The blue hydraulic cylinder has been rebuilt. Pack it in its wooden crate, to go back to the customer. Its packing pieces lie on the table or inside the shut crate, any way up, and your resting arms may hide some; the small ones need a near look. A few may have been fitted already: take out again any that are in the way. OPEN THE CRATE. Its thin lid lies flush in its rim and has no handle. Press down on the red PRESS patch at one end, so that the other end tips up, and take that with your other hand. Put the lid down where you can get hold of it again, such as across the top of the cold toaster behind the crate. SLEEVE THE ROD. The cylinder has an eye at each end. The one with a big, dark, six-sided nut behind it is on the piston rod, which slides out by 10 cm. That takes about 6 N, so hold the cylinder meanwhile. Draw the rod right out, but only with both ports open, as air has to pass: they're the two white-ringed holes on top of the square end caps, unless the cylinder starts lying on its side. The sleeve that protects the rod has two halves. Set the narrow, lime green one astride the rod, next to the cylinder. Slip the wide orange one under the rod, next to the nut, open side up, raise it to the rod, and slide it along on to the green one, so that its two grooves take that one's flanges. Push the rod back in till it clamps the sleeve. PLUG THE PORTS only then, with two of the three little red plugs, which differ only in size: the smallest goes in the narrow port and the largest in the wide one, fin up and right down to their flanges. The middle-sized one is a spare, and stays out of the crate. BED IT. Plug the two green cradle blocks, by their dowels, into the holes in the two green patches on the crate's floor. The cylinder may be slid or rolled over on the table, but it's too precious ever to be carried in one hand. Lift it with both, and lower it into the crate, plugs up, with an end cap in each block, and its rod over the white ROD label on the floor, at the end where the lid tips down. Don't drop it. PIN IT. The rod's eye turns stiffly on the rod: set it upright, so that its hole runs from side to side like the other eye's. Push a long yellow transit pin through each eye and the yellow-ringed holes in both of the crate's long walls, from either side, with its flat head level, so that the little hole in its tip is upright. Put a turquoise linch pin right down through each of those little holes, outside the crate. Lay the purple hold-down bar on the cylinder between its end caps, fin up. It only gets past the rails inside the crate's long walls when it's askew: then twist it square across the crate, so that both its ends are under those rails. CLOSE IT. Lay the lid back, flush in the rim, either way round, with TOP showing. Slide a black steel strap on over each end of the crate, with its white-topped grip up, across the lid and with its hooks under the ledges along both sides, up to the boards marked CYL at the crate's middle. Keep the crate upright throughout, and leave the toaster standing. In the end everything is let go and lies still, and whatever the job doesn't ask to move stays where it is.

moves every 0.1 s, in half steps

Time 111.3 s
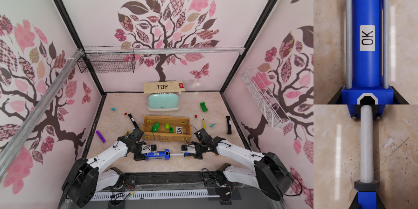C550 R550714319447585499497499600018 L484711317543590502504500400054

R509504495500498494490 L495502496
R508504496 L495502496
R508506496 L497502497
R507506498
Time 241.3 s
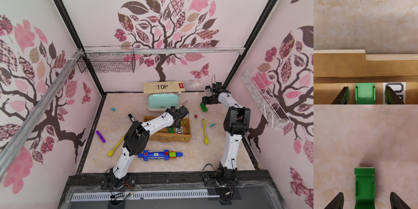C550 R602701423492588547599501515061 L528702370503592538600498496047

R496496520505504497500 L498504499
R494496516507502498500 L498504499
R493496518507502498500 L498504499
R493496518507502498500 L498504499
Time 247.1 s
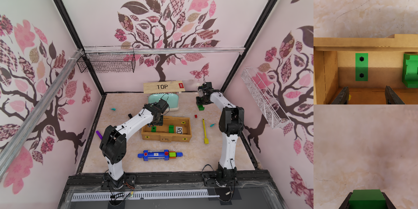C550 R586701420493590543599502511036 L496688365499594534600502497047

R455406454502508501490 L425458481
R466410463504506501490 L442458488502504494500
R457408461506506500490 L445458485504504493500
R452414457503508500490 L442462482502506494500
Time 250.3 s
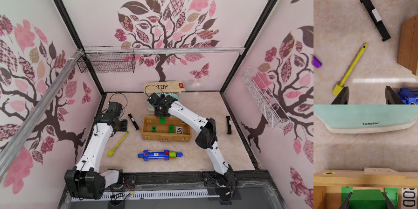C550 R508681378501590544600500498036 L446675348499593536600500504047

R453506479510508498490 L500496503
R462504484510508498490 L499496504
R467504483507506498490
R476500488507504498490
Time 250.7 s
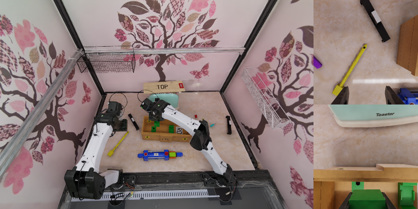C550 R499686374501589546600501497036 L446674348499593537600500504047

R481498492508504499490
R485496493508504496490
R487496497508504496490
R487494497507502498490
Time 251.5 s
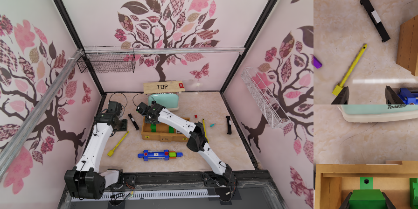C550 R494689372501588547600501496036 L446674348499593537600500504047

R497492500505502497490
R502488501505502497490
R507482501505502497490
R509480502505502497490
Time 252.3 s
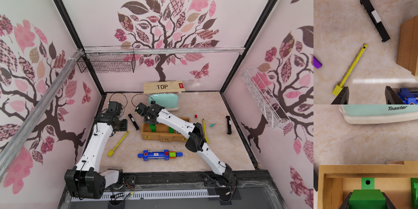C550 R493689372502587549600500495036 L446674348499593537600500504047

R504494498
R503496500
hold
hold
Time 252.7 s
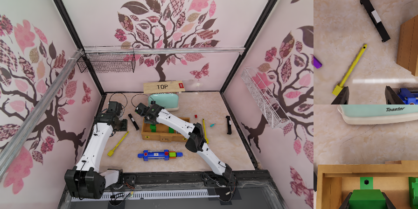C550 R494688372503587550600500495036 L446674348499593537600500504047

hold
R496516502502500504490
R493532505
R493542505503500505490
R488528508507500511490
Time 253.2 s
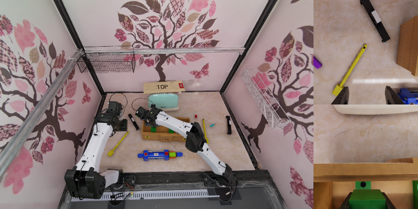C550 R495699371507588547600495495036 L446674348499593537600500504047

R487522510507500514490
R487514510507500514490
R484496510508500515490
R488492508507500514490
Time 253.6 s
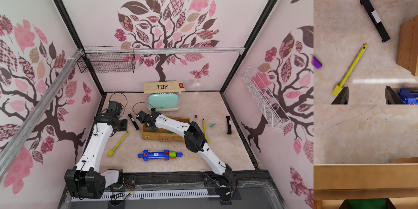C550 R495707371507588547600495495036 L446674348499593537600500504047

R489492507507500511490
R493492505505500509490
R493488505505500509490
R493488505504500508490
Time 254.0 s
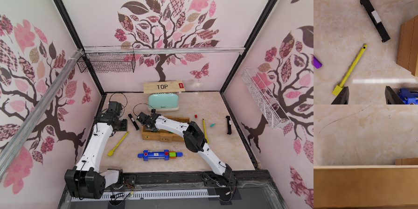C550 R494711371506588548600496495036 L446674348499593537600500504047

R493486505504500508490
R493488505504500508490
R495490503504500508490
R497494503502500507490
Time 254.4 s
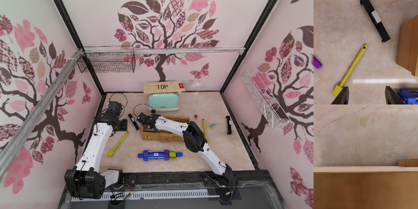C550 R494712371506587548600496495036 L446674348499593537600500504047

R496494502502500507490
R495492503502500507490
R496492502502500507490
R499488502
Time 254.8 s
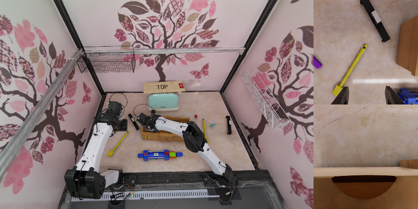C550 R494713372505587549600497495036 L446674348499593537600500504047

R499486502
R500484500
R500484500
R500484500
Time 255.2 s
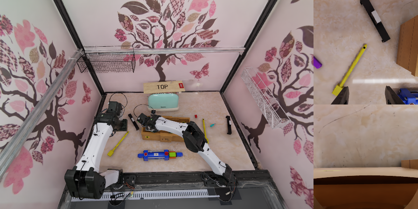C550 R494713372504587549600498495036 L446674348499593537600500504047

R498484499
R498484499
R498490499
hold
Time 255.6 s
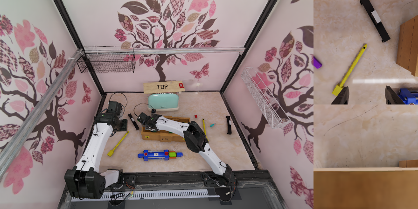C550 R493711372503586550600500495036 L446674348499593537600500504047

R500504497
R500506497
R500506497
R501504498
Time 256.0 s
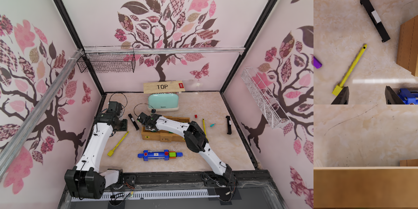C550 R493711371502587550600500495036 L446674348499593537600500504047

R501504498
R501504498
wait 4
R503502500
R504502501500496497490
hold
R499496502
R497492503
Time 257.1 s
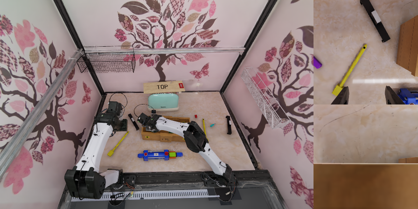C550 R494712371503587549600498496036 L446674348499593537600500504047

R497494503
R497494503
R497494503
R497494503
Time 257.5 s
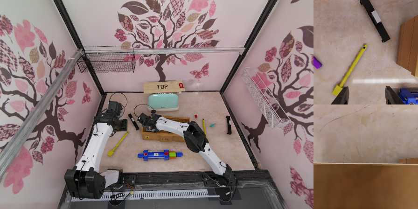C550 R494712371503587549600498497036 L446674348499593537600500504047

R497494503
R499494502
R499496502
hold
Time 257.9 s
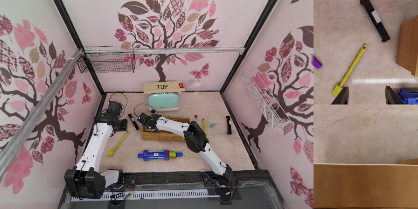C550 R494711371503587549600499497036 L446674348499593537600500504047

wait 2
R500504500
R502508501
R502510501
R503514500
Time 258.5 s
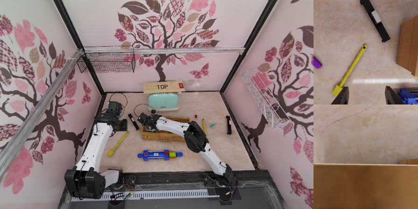C550 R494712371502587549600499497036 L446674348499593537600500504047

R502516501
R499518502
R499516502
R502516501
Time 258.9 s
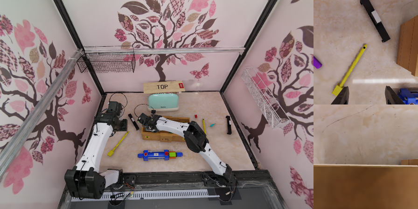C550 R494713371502587550600500497036 L446674348499593537600500504047

R502514501
R503514500
R503512500
R503512500
R503512500
R503512500
R503512500
R503512500
R503512500
R503512500
R503510500
R503510500
R503510500
R503510500
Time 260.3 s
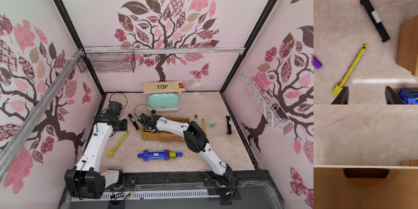C550 R493713371502587550600500497036 L446674348499593537600500504047

R503510500
R501508498
R503506497
R503506497
R503506497
R503506497
R503506497
R501506498
R501506498
R501506498
R501506498
R501502498497500500514 L500500500500500500527
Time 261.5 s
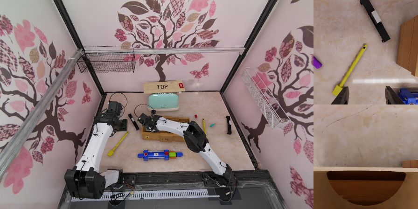C550 R493713372502587550600500497037 L446674348499593537600500504053

R500500500497500500512 L500500500500500500527
R500488497499500502509 L500500500500500500514
R495464496
R495456491
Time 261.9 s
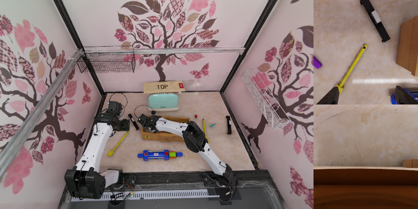C550 R494715371504587549600497497047 L446674348499593537600500504073

R495446488497498503500
R498420477497494503500
R500396469497490503500
R502398470500490503500
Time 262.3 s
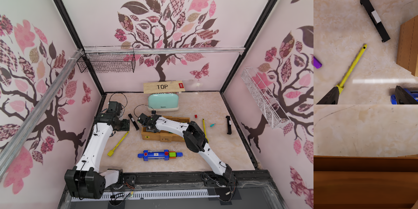C550 R495713370505588546600495498047 L446674348499593537600500504073

R512378463499484504500 L511506496500512500500
R523364457498478506500 L523514491498522499500
R530354452496472507500 L530520486498530499500
R521378463499478507500 L526520485497528497500
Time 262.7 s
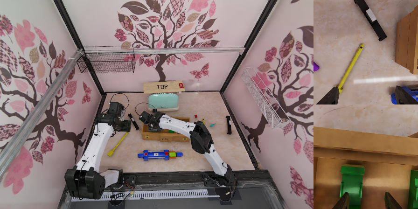C550 R500701364504590543600493506047 L448676348502593536600499497073

R519388461499474510500 L527518483498530499500
R527398455498472509500 L530516483500534497500
R536392444496468507500 L536520478498538499500
R521396460501474511500 L528516482498532499500
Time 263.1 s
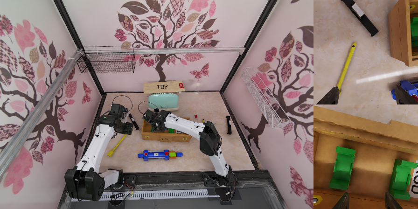C550 R505693358501592538598491518047 L452679346507594534599498484073

R519394456503466515500 L535518480501536498500
R525404445500458516500 L539522475501544496500
R521420450500462513500 L536520476500538497500
R511414449500458518500 L539520475501544496500
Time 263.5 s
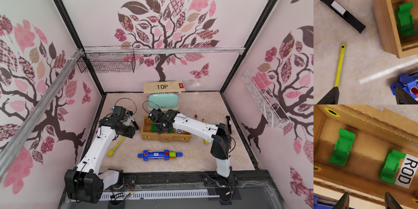C550 R510686351495594534594493533047 L457681344514594532595497467073

R509416445502452520500 L544524472501550496500
R517426436500444518500 L551530464502558494500
R516426435502440520500 L553528461504560493500
R509430437504438524500 L553526458505562491500
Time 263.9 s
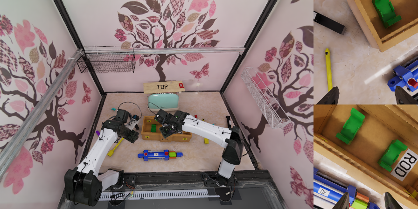C550 R516682342486595527584496554047 L463686339523594527584495445073

R506436437504436524500 L553524458508562491500
R502444439505436525500 L552524457508562491500
R498448441507436526500 L553524456506562490500
R492456444510436529500 L550524453507562488500
